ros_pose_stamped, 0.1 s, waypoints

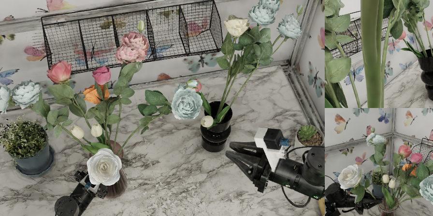R 100 -82 574, 63 77 -4, 77 -63 0, 20. L 304 184 266, 68 -71 19, -64 -69 -32, 10. Camera -377 176 1460, 57 -12 -81, -21 -98 0
right_pose: {position: {x: 0.1000, y: -0.0821, z: 0.5736}, orientation: {x: -0.652, y: -0.311, z: -0.625, w: 0.295}}
right_gripper: {position: 0.0200}
left_pose: {position: {x: 0.3038, y: 0.1845, z: 0.2658}, orientation: {x: 0.535, y: -0.346, z: 0.749, w: 0.182}}
left_gripper: {position: 0.0102}

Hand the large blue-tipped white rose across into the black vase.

right_pose: {position: {x: 0.0999, y: -0.0820, z: 0.5733}, orientation: {x: -0.652, y: -0.313, z: -0.626, w: 0.292}}
right_gripper: {position: 0.0209}
left_pose: {position: {x: 0.3038, y: 0.1844, z: 0.2660}, orientation: {x: 0.539, y: -0.345, z: 0.746, w: 0.184}}
left_gripper: {position: 0.0091}
